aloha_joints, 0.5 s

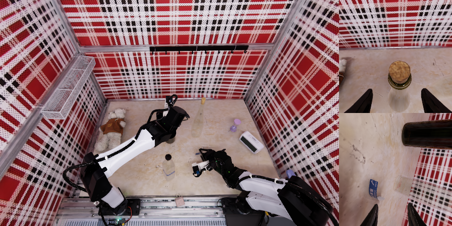R joints 37 66 9 26 5 -87, 253 -132 77, 74 44 -51, 44 26 86, 43. L joints -49 90 83 -30 -44 -26, 371 57 304, 90 2 -44, 0 -100 -3, 70. Camera -120 49 898, 64 0 -77, 0 -100 -1
[-0.853, 1.578, 1.456, -0.516, -0.766, -0.446, 0.74, 0.652, 1.150, 0.163, 0.451, 0.086, -1.514, 0.45]

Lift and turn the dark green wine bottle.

[-0.819, 1.607, 1.424, -0.422, -0.728, -0.405, 0.74, 0.669, 0.955, 0.225, 0.160, 0.096, -1.513, 0.45]
